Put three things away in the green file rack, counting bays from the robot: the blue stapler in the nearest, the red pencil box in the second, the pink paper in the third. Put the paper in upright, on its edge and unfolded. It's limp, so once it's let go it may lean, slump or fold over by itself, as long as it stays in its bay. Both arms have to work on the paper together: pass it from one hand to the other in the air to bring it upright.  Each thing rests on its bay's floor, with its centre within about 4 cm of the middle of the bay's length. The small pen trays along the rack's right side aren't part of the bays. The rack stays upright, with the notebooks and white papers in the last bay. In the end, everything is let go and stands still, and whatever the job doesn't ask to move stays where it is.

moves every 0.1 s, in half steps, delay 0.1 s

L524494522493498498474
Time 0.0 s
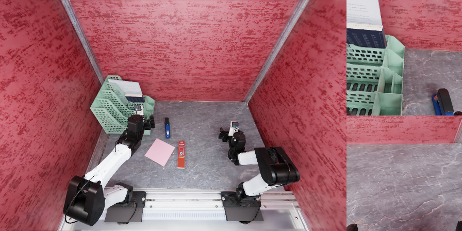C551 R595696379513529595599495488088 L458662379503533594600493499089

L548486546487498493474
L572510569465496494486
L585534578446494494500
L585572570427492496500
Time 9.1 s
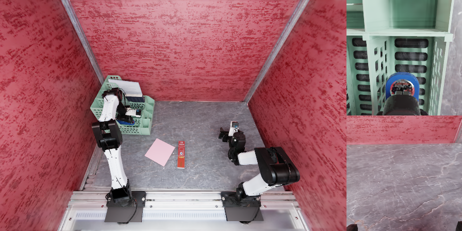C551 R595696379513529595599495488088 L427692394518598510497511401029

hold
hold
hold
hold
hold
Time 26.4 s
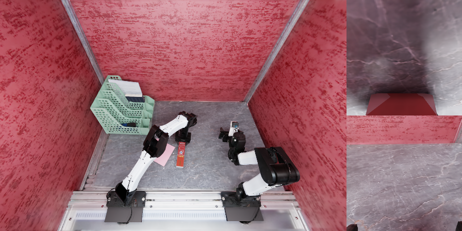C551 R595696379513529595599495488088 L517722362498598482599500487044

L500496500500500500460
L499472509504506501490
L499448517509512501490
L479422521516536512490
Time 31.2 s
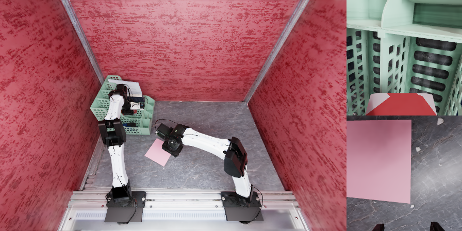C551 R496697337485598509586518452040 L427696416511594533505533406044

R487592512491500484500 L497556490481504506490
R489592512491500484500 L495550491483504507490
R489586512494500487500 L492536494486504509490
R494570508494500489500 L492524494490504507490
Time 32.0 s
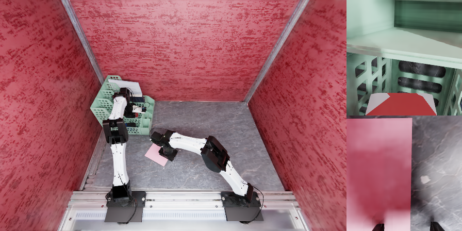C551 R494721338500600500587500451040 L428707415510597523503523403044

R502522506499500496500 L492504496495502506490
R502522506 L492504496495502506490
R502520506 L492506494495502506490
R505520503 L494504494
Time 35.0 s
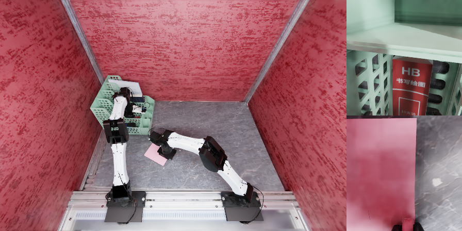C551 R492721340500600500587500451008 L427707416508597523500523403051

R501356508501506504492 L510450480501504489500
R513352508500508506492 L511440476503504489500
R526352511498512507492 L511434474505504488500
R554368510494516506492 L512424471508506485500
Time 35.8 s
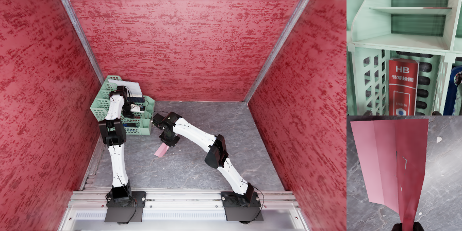C551 R497693348496600500581503442008 L430698409518596523501523403051

R603374514500526527492 L567350426531514444500
R603398516500524525492 L595350422536510434514
R603420516498522521492 L616360422536504428514
R595432514500518521492 L635400424527496426507
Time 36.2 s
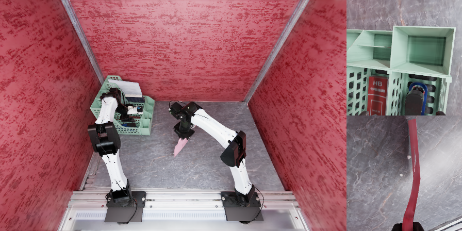C551 R516681352489599498570506429008 L439684391542588524506524403061

R588436514500514519492 L643430430517488428500
R571440507504508518492 L654460443512482433500
R559444502503504516492 L656472455509476436500
R546450492504502513492 L649478466509472443500
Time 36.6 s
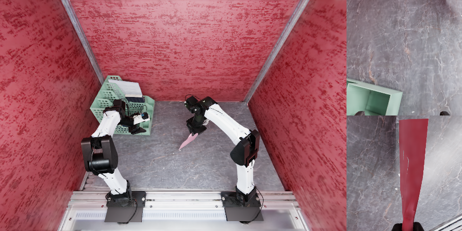C551 R530678357486599497561506421008 L460683371565572524520514403064

R535450491504500511492 L641476474510468446500
R523450486506498511492 L636474478512464450500
R512450486506496511492 L633470477512462452500
R507450481507496510492 L629452478519458454500
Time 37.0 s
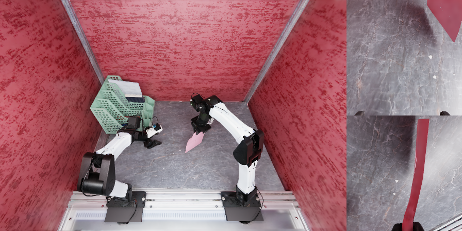C551 R535678359485599496560506420008 L483692355574562526535498406064

R504450480507496510492 L625436477526454456500
R505450482507498510492 L621408477535452458500
R505450482507498510492 L616386476539450458500
R505456484507498508492 L597378503540452460500
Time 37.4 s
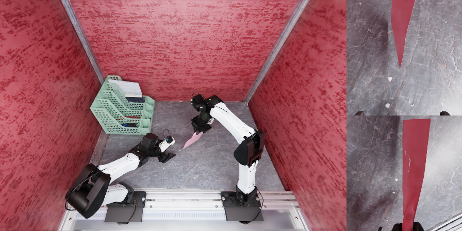C551 R536677358483599496560507420008 L503696338576555534545493411064

R505470488504498505492 L578384528538456461500
R503488495 L541402550530462468500
L522418550525472473500
R497504505 L515420541522482476500
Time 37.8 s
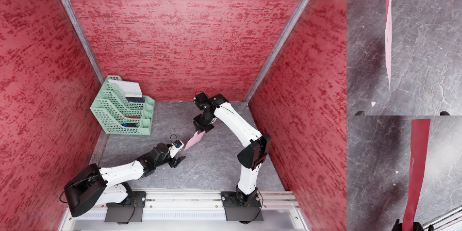C551 R536672356480598498561511421008 L513691335573547549557497418064

R497504505 L518420532522490476500
R497502505 L522424524521494479500
R497502505 L524424522521498479500
R497502505 L522430518519500479500
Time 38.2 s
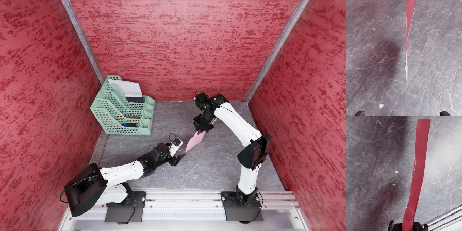C551 R536672356480598498561511421008 L512690338571545554562498421064

R497504505 L517438515517500482500
R497504503 L512456511513500488500
R499506503 L506474505508500493500
R499504503 L503484501
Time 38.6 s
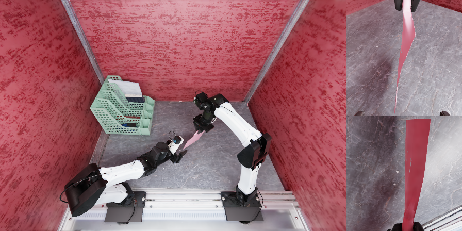C551 R536672356480598498561511421008 L515683340574536557562499422064

L502494499
hold
hold
hold
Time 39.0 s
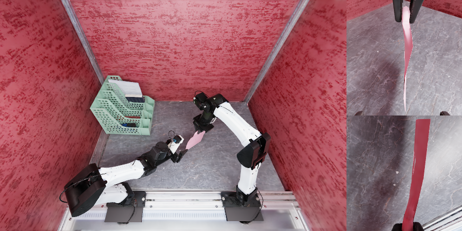C551 R536672356480598498561511421008 L515681340574534558562499421064

hold
hold
hold
hold
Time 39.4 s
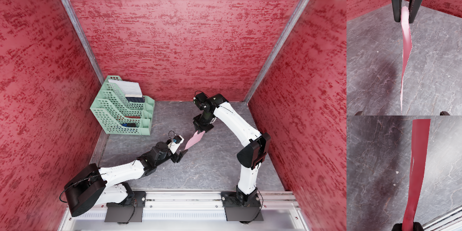C551 R536672356480598498561511421008 L515681340574534558562499421064

hold
hold
hold
hold
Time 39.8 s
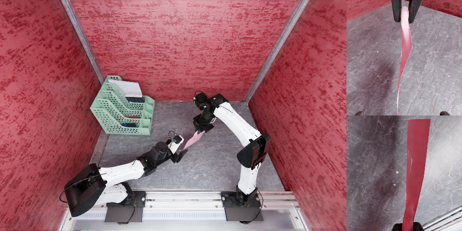C551 R536672356480598498561511421008 L515681340574534558562499421064

hold
hold
hold
hold
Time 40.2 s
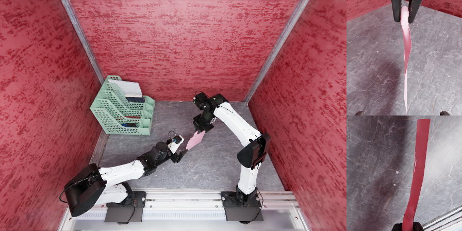C551 R536672356480598498561511421008 L515681340574534558562499421064

hold
hold
hold
hold
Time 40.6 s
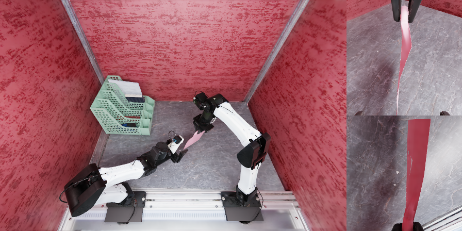C551 R536672356480598498561511421008 L515681340574534558562499421064

hold
hold
hold
hold
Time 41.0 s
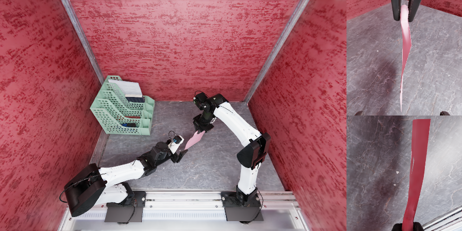C551 R536672356480598498561511421008 L515682340574534558562499421064

hold
hold
hold
hold
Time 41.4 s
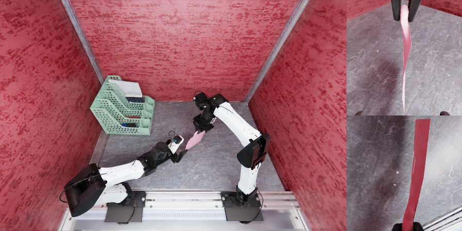C551 R536672356480598498561511421008 L515682340574534558562499421064

hold
hold
hold
L520512517500500500486
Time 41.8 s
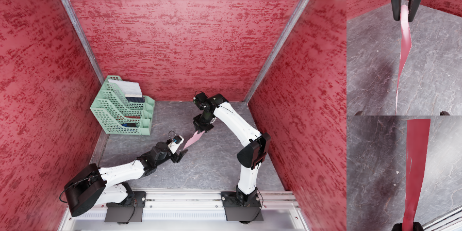C551 R536672356480598498561511421008 L515681340574534558562499421064

L542522533500500500486
L555530541500500500493
L555528541
L536506526505500494460
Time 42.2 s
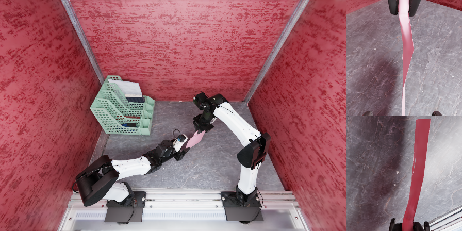C551 R536672356480598498561511421008 L521687344573538557561499421051

L520492517506500494460
L507488508505500494468
L504492505505500494489
L504496505503500497493
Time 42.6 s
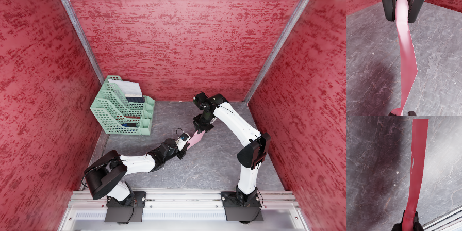C551 R536672356480598498561511421008 L524687346574536557561499421008

L503498503503500497493
L501502502502500499493
hold
hold
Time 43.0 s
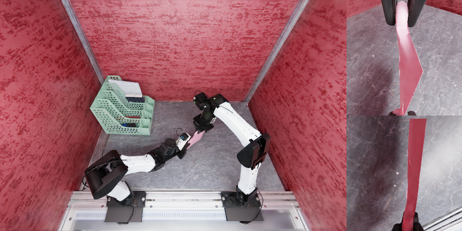C551 R536672356481598499561511421008 L524686347574535557561500421008

hold
hold
hold
R499500498499500503522
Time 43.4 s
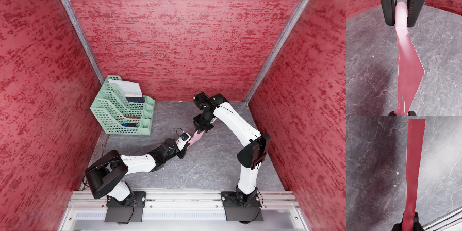C551 R536672356481598499561511421008 L525686347574535557561500421008

R499500498499500503522
R499500498500500500517
L497506499
L497510499
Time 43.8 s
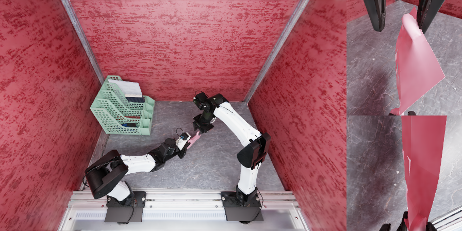C551 R536672356480598498561511421028 L525685347575533558561500421008

L497510499
R523486507506498498511 L497510499
R545470517511494496511 L497510499
R594464538532482490506 L486484509503502503493
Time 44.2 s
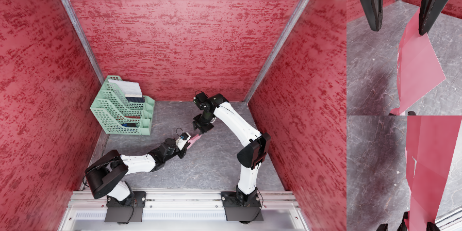C551 R537672357480598499561511421036 L525685347575533558561500421008

R634458552553470481500 L474458519509504503493
R654468556572458475500 L455434550517508514493
R655478564581452470500 L445412578523512520493
R619488565575454472500 L441408600525518534493
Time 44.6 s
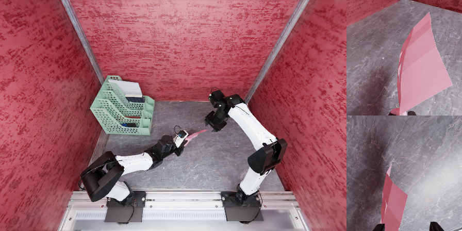C551 R557669362486598516569521430039 L519682353572534560562506422008

R587490571566458475500 L442424602525524545493
R542486560549468482500 L440446596521528552493
R516484545532478488500 L440470595514530558493
R503480530523486493500 L435488594511528562493
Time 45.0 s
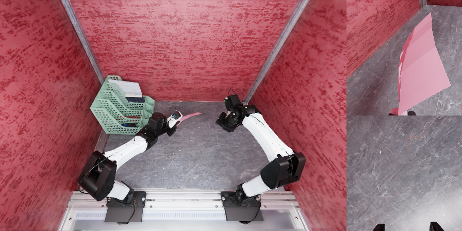C551 R571671368490592537581529449039 L508665375568536564557530423008

R502480518515492495500 L431488593510528564493
R504484511511496496500 L428482590512528563493
R505486509510498497500 L423478589510526564493
R504488507510498497500 L416482585508524567493
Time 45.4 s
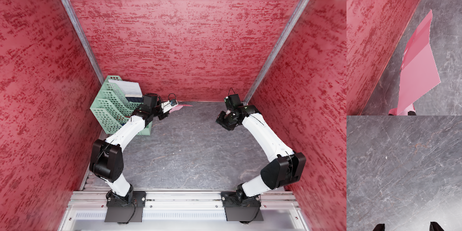C551 R571669370490590542583530454039 L495659396559550564539552424008

R503490503506498498500 L408486580507520567493
R503496501 L392496570503516570493
L379504561501510575493
L363516543495504577493
